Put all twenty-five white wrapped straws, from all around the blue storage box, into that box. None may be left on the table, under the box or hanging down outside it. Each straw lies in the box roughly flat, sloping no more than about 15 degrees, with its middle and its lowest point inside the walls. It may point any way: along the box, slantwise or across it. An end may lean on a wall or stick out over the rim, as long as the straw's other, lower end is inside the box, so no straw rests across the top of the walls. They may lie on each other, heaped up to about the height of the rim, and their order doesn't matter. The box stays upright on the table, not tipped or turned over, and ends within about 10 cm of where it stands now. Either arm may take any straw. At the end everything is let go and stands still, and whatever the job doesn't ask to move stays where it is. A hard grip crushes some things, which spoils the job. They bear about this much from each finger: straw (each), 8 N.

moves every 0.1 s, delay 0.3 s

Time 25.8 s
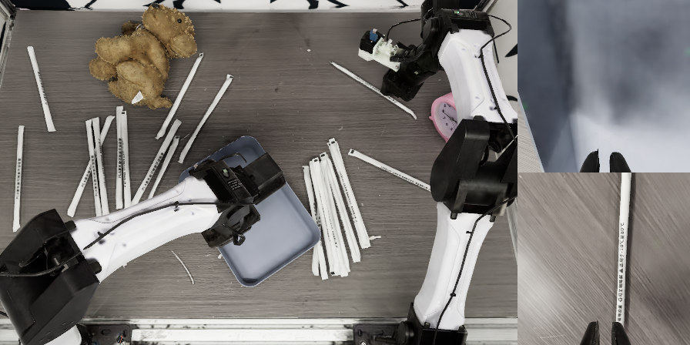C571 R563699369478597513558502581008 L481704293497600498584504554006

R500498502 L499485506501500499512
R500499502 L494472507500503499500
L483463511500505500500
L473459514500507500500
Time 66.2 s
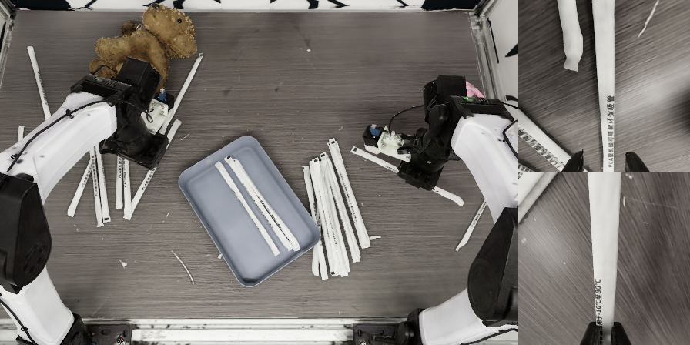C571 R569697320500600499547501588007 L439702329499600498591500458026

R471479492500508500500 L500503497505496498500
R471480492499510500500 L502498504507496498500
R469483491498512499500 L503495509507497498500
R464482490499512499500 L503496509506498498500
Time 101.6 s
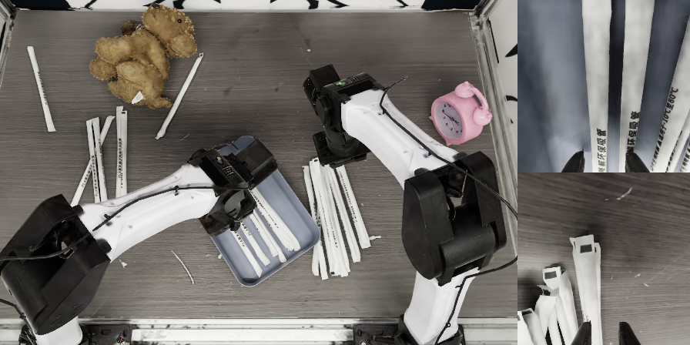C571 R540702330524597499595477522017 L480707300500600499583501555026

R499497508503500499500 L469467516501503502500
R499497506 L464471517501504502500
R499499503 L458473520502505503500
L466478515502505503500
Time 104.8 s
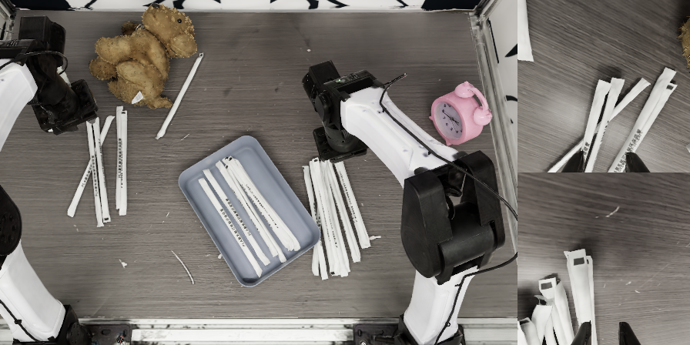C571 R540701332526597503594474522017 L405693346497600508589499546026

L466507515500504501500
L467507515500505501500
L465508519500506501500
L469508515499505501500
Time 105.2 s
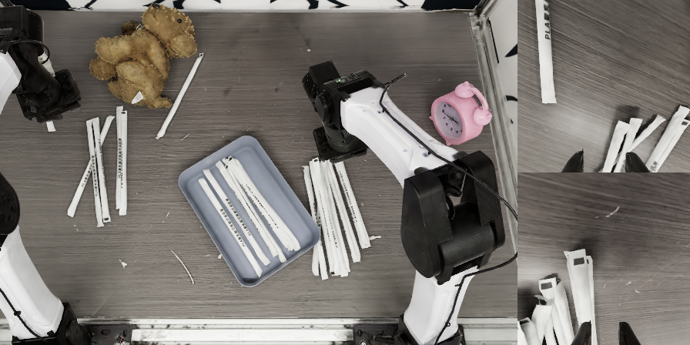C571 R540701332526597503594474522017 L395695353496599510590500543026

L473510511499504500500
L479510507498504500500
L481509507499504500500
L482509507499503500500
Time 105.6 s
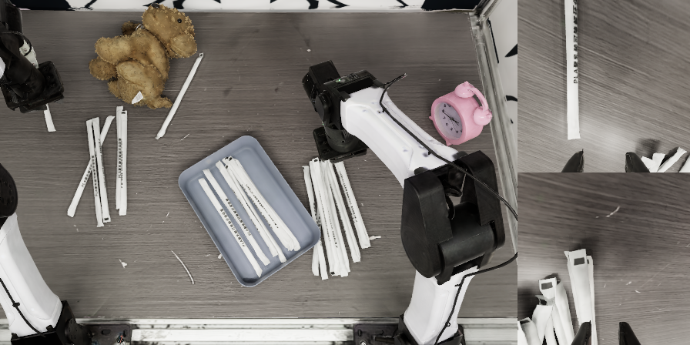C571 R540701332526597503594474522017 L385697359494599512591500541026

L485508505
L487506505
L489506504
L489506503
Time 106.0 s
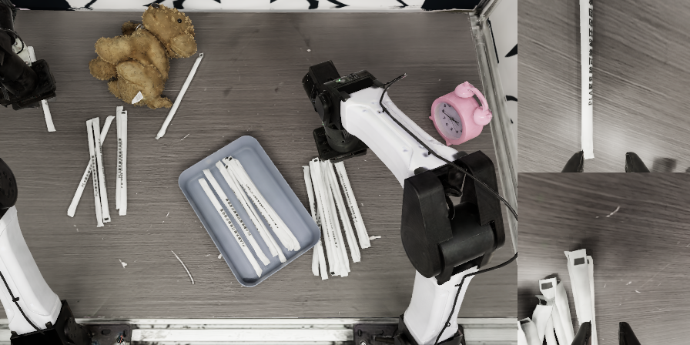C571 R540701332526597503594474522017 L381699362494599511592501540026

L488506502499502499500
L488507502
L490505501
L493504500
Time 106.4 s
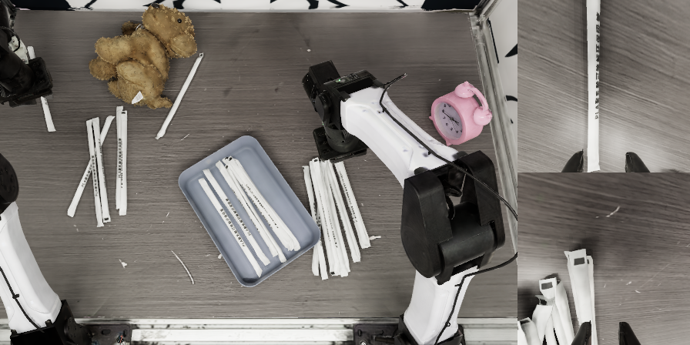C571 R540701332526597503594474522017 L378700364494599512592501539026

L496503499
L497503499
L497503500
L497503500
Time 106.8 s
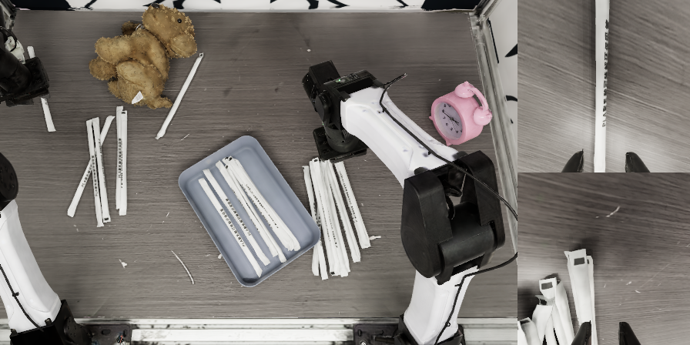C571 R540701332526597503594474522017 L376701364494599511592501539026

L497502500
L498501499
hold
hold
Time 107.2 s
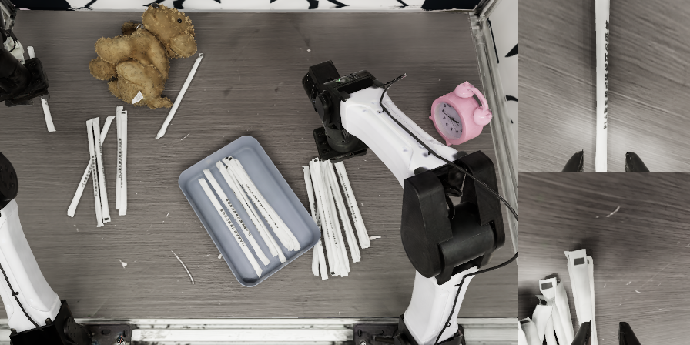C571 R540701332526597503594474522017 L376701364495599511593501538026

hold
R500503500
R499506500500499500500
R499509500
R499511501
R499513501500498500500
R500515500
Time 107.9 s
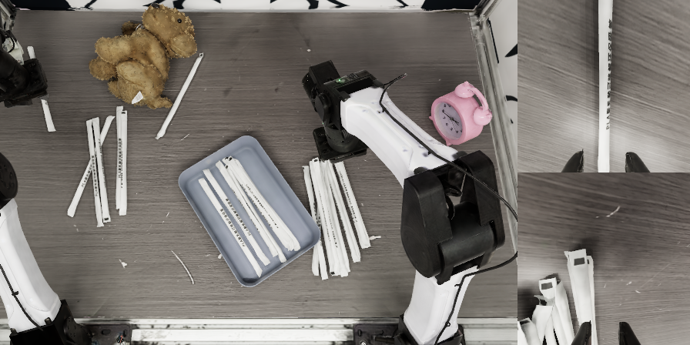C571 R540701332526597503594474522017 L376702364495599511593501538026

R500515499
R500515498
R500515498
R500512498
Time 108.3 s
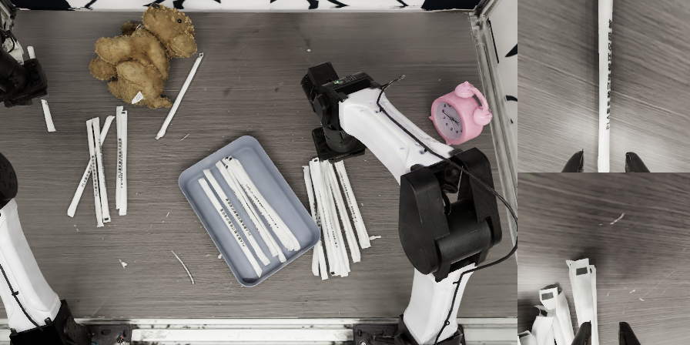C571 R540703333525597504594474521017 L376702364495599511593501538026

R500511498
R500510498
R501510498
R501511497
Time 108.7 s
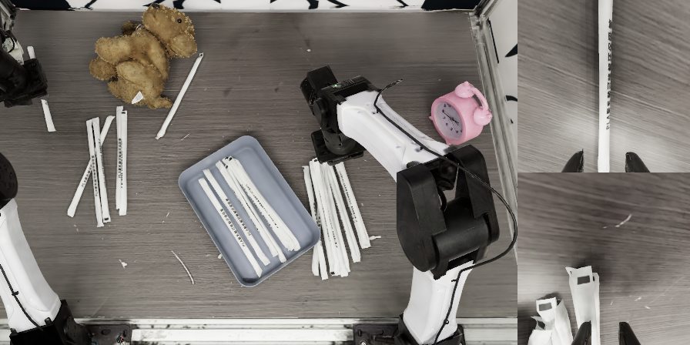C571 R540706333525597504594474521017 L376702364495599511593501538026

R501511497
R501512497
R500500500500500500500
R500500500
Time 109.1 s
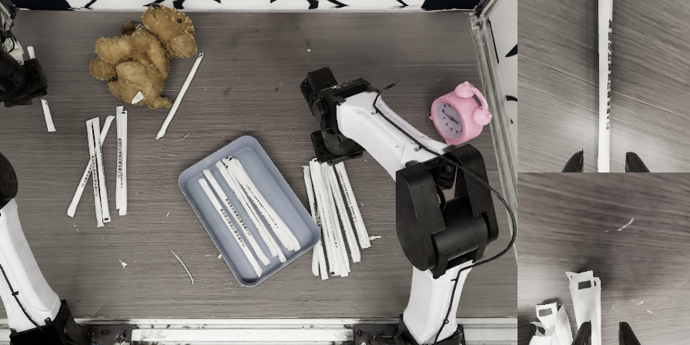C571 R540707334525597504594475521017 L376702364495599511593501538026

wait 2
R501502501
R503504501
R506505502
R508506502
R511508503
R514509503
R516511502
R517511501
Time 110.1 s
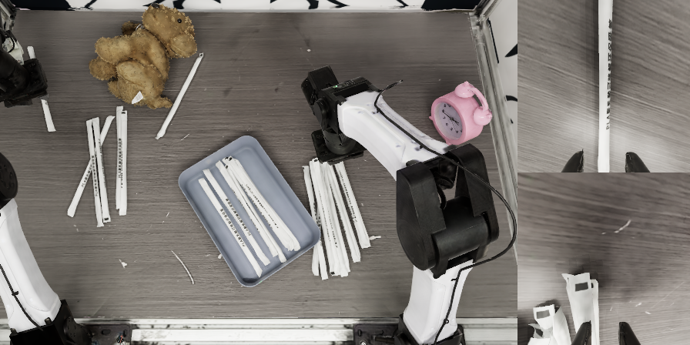C571 R540707334525597504594475521017 L376702364495599511593501538026

R517511501
R516511502
R514510502
R512510501
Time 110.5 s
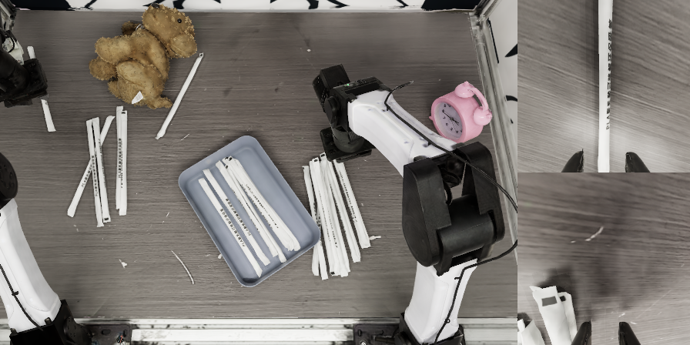C571 R546708336525597504595475520017 L376702364495599511593501538026

R508510500
R505511498
R504501498
R504492497
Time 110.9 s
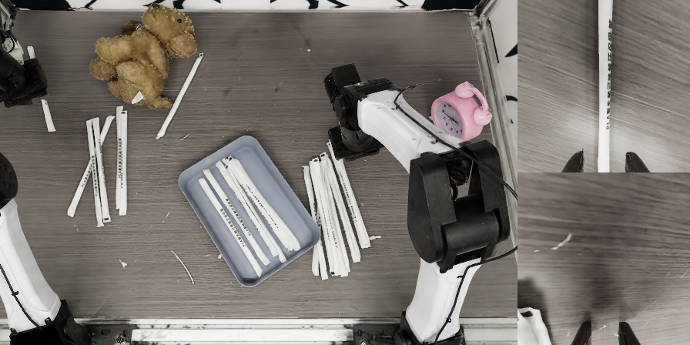C571 R549709337525597504595475520017 L376702364495599511593501538026

R498485495498498507500
R493478494496498514500
R488472495496498521500
R485467496497498524500
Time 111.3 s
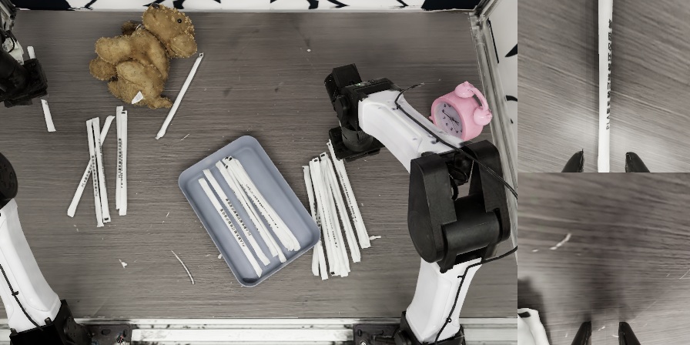C571 R549709336524597503595476521017 L376702364495599511593501538026

R486472496499497519500
R489480496500497512500
R492488496501497507500
R495492498502497504500
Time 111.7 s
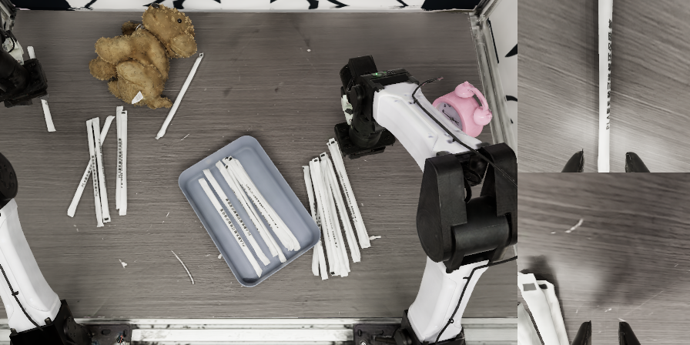C571 R547706335508600498598492521017 L376702364495599511593501538026

R500500500500500500500
R500500500
hold
hold
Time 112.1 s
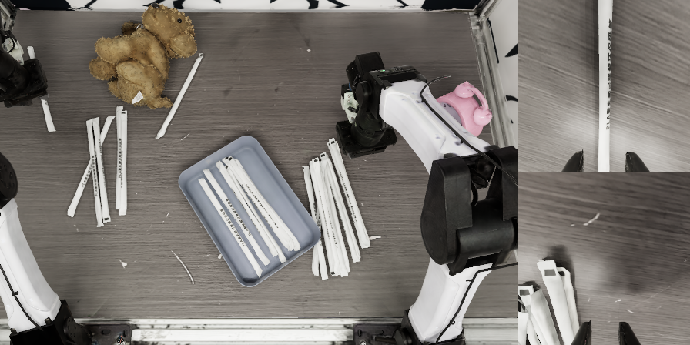C571 R546704334502600496598499521017 L376702364495599511593501538026

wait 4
R499498499500500501500 L500510501
R499496498 L499520502501501500500
R497495496500500503500 L499523503
R495493494500500504500 L498520505
R492492491500500505500 L498513508
R490490488500500505500 L498513507
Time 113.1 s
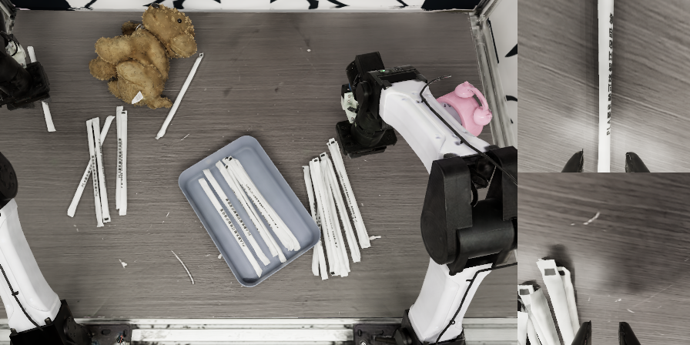C571 R546704334502600496598499521017 L376706363495599509593501537026

R490489485500500506500 L499514503
R490488484501500506500 L500515501
R488488484501500506500 L500515500
R486488485501500507500 L500513500
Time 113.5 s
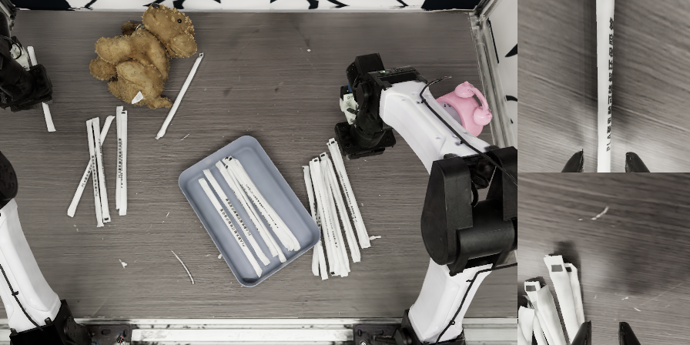C571 R544704332499600494598503520017 L375707365494599512593501537026

R486489486501500507500 L500513499
R486490485501500507500 L500512499
R487490485502500507500 L501512498
R486491486502500507500 L501511498
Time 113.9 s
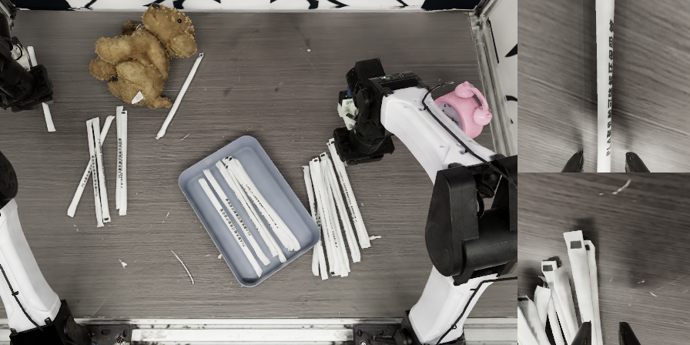C571 R542703329495600493598507520017 L375708365494599513593500537026

R486491488503500507500 L501510498498501499481
R485491489503500507500 L501506498498501499481
R485492488503500507500 L500503499499500499491
R485491488503500508500 L500503500
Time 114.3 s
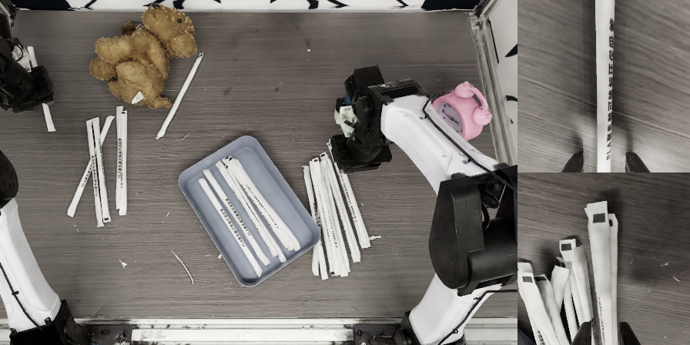C571 R539702324490599492598511519017 L375709365495599512593501537022

R486492488502500508500 L500503500
R486493489502500508500 L500503501
R486494489503500508500 L501497501
R485494488503500508500 L501492501
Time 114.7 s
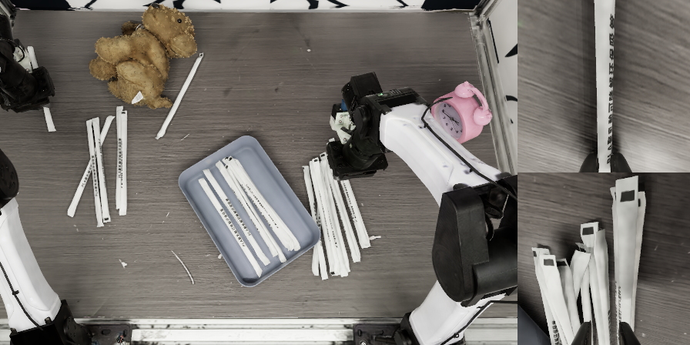C571 R536701320486599491597516519017 L375710365495599512593501537007

R486495489503500508500 L505483502
R486496492503500507500 L507477503
R489497494503500506500 L508477503
R491497496503500505500 L508480500
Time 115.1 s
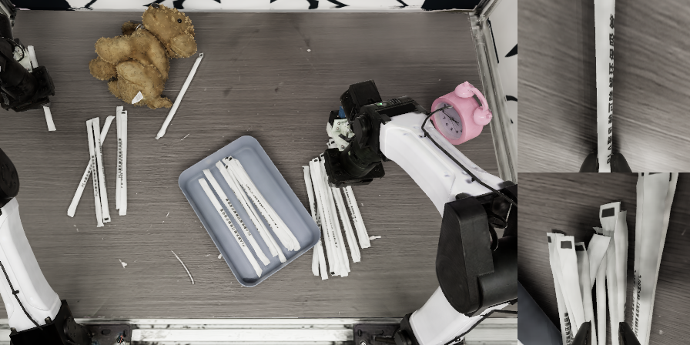C571 R533701316480598491596521518017 L375709365495599512593500537007

R494495498503500504500 L510486497
R495494499504500504500 L511487498
R495494499504499503500 L511488500
R496494499503499503500 L510489500
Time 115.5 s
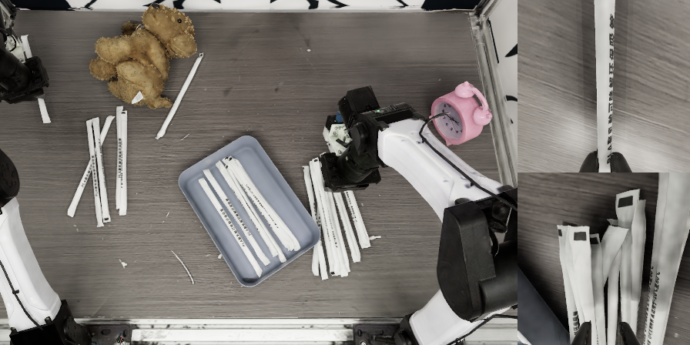C571 R531702315478597490596524517017 L375703367495599513593500537007

R496494499503499503500 L509489499
R497495499502499502500 L509489499
R497497499 L508490500
R498499500 L507492499
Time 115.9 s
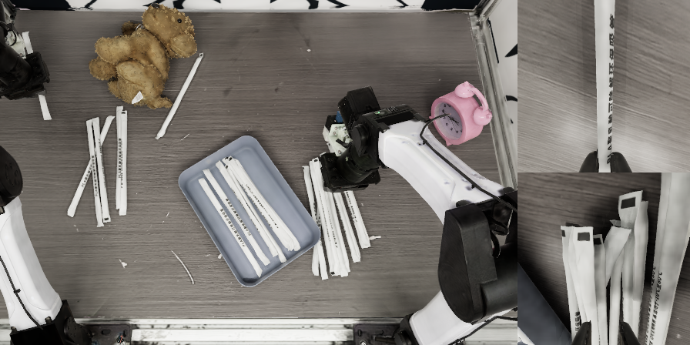C571 R531701315476597492595525517017 L377700367495599512593500537007

L506495498
L505497498
L504497499
L504497499
